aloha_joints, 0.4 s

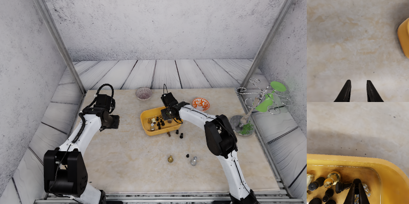R joints 33 135 107 -31 11 9, 509 -27 49, 55 10 -83, 31 -95 9, 9. L joints -5 89 70 -46 0 0, 370 278 144, 42 -3 -91, -7 -100 0, 23. Camera -122 55 887, 66 1 -76, 0 -100 -1
[-0.081, 1.557, 1.224, -0.803, 0.001, 0.002, 0.24, 0.568, 2.355, 1.866, -0.538, 0.190, 0.165, 0.09]

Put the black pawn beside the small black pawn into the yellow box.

[-0.081, 1.557, 1.224, -0.803, 0.001, 0.002, 0.25, 0.583, 2.384, 1.865, -0.497, 0.231, 0.190, 0.00]
